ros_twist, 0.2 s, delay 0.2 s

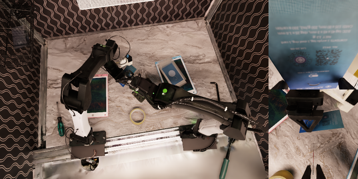R 227 15 182, 51 33 -80, 67 -74 12, 10. L 318 97 81, -24 -38 -89, -74 -53 42, 75. Camera -25 36 918, 31 -1 -95, -7 -100 -2

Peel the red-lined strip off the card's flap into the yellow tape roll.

right_twist: {linear: {x: -0.147, y: 0.009, z: -0.007}, angular: {x: 0.02, y: 0.16, z: -0.07}}
right_gripper: {position: 0.004}
left_twist: {linear: {x: 0.000, y: 0.000, z: 0.000}, angular: {x: 0.00, y: 0.00, z: 0.00}}
left_gripper: {position: 0.065}
